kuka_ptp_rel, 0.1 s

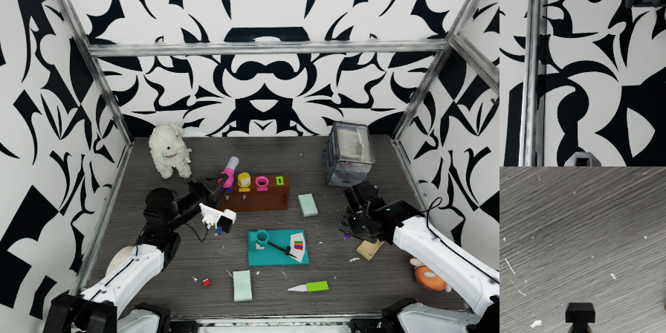R joints 23 69 50 -50 11 47, 259 -233 132, 41 -5 -91, -40 -91 -14, 12. L joints -12 66 28 39 36 92, 323 132 265, 66 -75 -1, 3 4 -100, 40. Camera -124 68 889, 63 -1 -78, -1 -100 0

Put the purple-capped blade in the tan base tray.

R: PTP_REL {A1 -0.32, A2 0.38, A3 -0.67, A4 -1.00, A5 1.69, A6 3.57}
R: GRIP(0.0)
L: GRIP(0.0)
